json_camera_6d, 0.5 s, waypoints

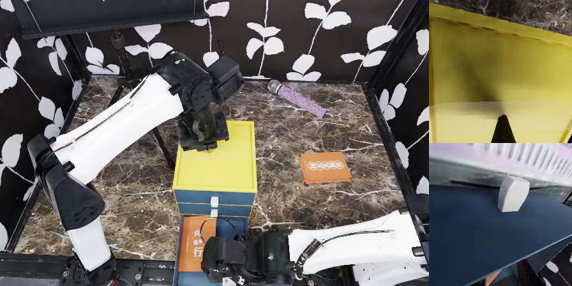R -8 294 674, -50 36 78, -86 -9 -51, 34. L -13 11 654, 14 47 87, 98 -19 -5, 0. Camera 777, 1 -58 -82
{"right": {"position": [-0.008, 0.294, 0.674], "rotation": [0.112, 0.927, -0.359, -0.858, -0.092, -0.506], "gripper": 0.034}, "left": {"position": [-0.013, 0.011, 0.654], "rotation": [-0.141, -0.864, 0.484, 0.981, -0.189, -0.051], "gripper": 0.000}}

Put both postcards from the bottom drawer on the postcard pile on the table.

{"right": {"position": [-0.016, 0.284, 0.658], "rotation": [-0.136, 0.931, -0.339, -0.740, -0.323, -0.590], "gripper": 0.025}, "left": {"position": [-0.024, 0.034, 0.669], "rotation": [-0.137, -0.837, 0.530, 0.988, -0.156, 0.010], "gripper": 0.000}}
